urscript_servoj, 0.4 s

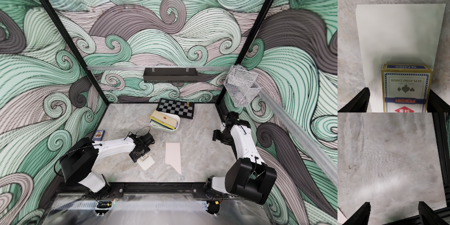R joints -19 82 67 -67 0 0, 255 -395 144, 14 -5 -99, -33 -94 0, 69. L joints -44 98 52 -45 -11 -88, 212 139 20, 13 14 -98, 67 -74 -2, 79. Camera -59 -63 801, 65 0 -76, 0 -100 0
servoj([-0.3390, 1.4377, 1.1662, -1.1624, 0.0061, 0.0064]) # right
rq_move(61) # right
servoj([-0.7753, 1.7053, 0.9119, -0.7936, -0.1931, -1.5272]) # left
rq_move(32) # left

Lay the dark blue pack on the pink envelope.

rq_move(59) # right
servoj([-0.6206, 1.6872, 1.1137, -1.0511, -0.1293, -1.1524]) # left
rq_move(18) # left
